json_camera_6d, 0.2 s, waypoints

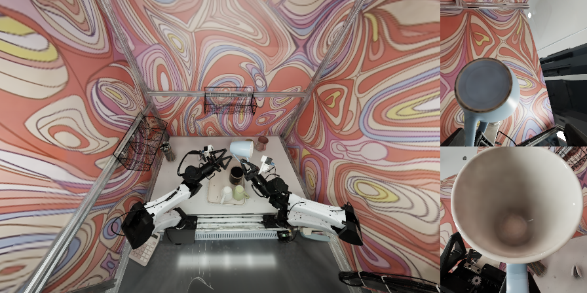R 115 76 625, -59 -75 29, 42 2 91, 12. L 35 41 610, 80 -59 -5, -36 -42 -84, 92. Camera 903, 1 -63 -77
{"right": {"position": [0.115, 0.076, 0.625], "rotation": [0.684, -0.663, -0.305, 0.422, 0.018, 0.906], "gripper": 0.012}, "left": {"position": [0.035, 0.041, 0.610], "rotation": [-0.478, -0.688, 0.546, -0.358, -0.415, -0.836], "gripper": 0.092}}

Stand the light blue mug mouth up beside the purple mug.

{"right": {"position": [0.095, 0.044, 0.665], "rotation": [0.634, -0.705, -0.319, 0.482, 0.036, 0.876], "gripper": 0.000}, "left": {"position": [0.000, 0.066, 0.641], "rotation": [-0.560, -0.651, 0.512, -0.283, -0.430, -0.857], "gripper": 0.046}}
